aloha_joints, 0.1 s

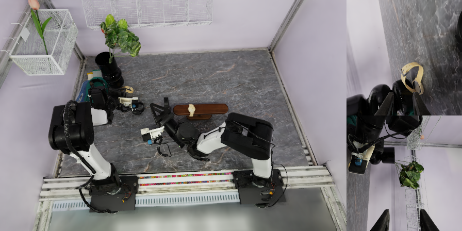R joints 66 114 45 78 25 -96, 265 119 189, 75 65 15, -14 -6 99, 40. L joints 6 104 37 37 23 103, 440 285 62, 84 -30 -46, -43 15 -89, 24. Camera -110 40 841, 46 0 -89, -4 -100 -2
[0.103, 1.810, 0.652, 0.646, 0.396, 1.793, 0.27, 1.154, 1.995, 0.788, 1.368, 0.430, -1.684, 0.44]

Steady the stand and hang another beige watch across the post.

[0.066, 1.930, 0.740, 0.695, 0.327, 1.750, 0.26, 1.154, 1.995, 0.788, 1.368, 0.430, -1.684, 0.43]
